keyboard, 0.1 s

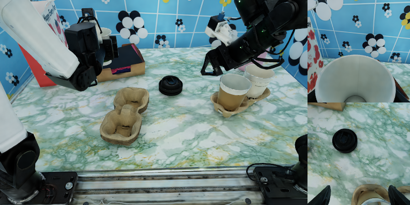R 179 279 477, -35 78 52, 84 1 54, 85. L -189 245 604, -12 3 99, 99 0 12, 81. Camera 427, -1 66 75, 100 1 0

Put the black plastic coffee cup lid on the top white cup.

R> a12 w9 k2 l1 x1 L> a14 f3 w2 q3 x4
